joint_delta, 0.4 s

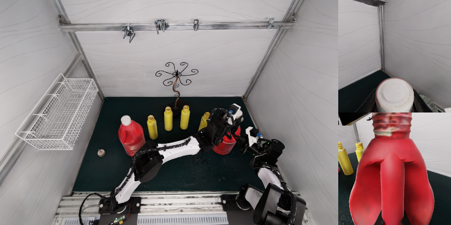R joints -31 58 16 28 -66 -13, 285 -300 188, 82 57 -10, 57 -82 1, 14. L joints -65 125 105 22 -18 0, 319 -269 320, 67 -74 4, -74 -67 1, 47. Camera -134 61 880, 64 -1 -76, -2 -100 0

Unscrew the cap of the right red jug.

R500500500500499500486 L497496465511501498496
